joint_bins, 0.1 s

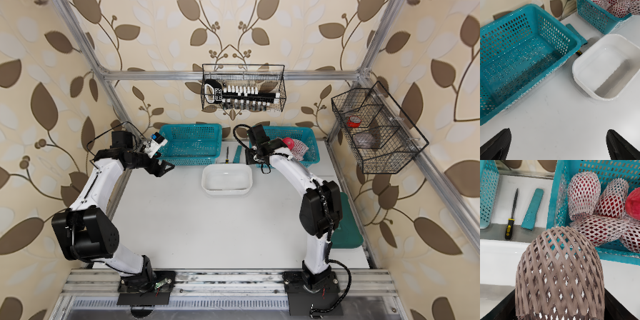R joints 26 110 100 -48 14 17, 456 -122 189, 57 3 -82, 9 -100 2, 73. L joints 8 91 82 -49 35 39, 404 270 230, 53 -49 -69, -67 -74 2, 94. Camera -126 -47 890, 63 1 -78, 0 -100 -1

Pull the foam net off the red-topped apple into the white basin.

134 132 131 128 133 134 170 128 128 128 128 128 128 255
